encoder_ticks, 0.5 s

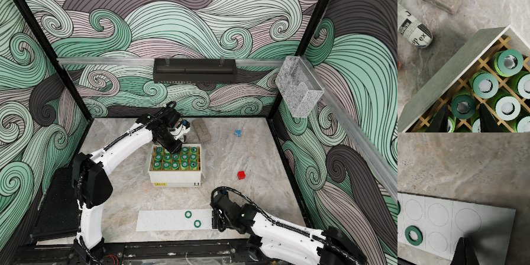R joints 51 53 17 -31 1 48, 118 -161 17, 25 30 -92, 8 -95 -29, 0. L joints -35 119 113 -63 4 9, 385 12 169, 25 -27 -93, -72 -70 1, 34. Camera -117 -58 865, 65 -4 -76, -3 -100 2
2628,2650,2236,1692,2055,2600,0,1648,3397,3329,1331,2092,2152,34

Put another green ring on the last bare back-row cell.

2624,2662,2220,1650,2048,2595,0,1615,3326,3315,1321,2070,2098,34
